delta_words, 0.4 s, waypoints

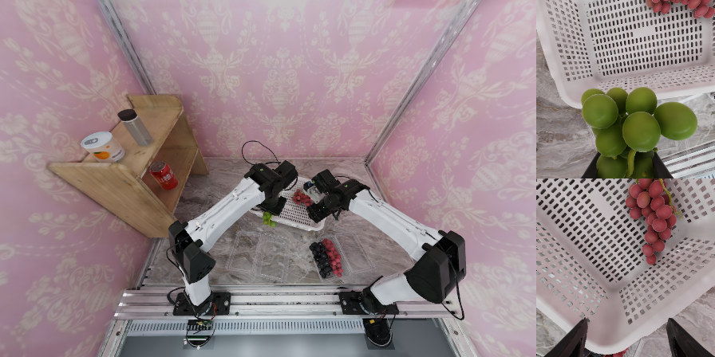R 207 651 354, -9 96 26, 84 -6 54, 73. L 8 583 335, 3 97 23, 89 8 -45, 34. Camera 798, 0 77 63, 100 0 0

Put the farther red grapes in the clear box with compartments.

R left 13 down 17 away 103 tipnear 7 ccw 12 tipright 3 open 4 L left 12 down 83 near 99 tipnear 4 ccw 14 tipright 3 close 4
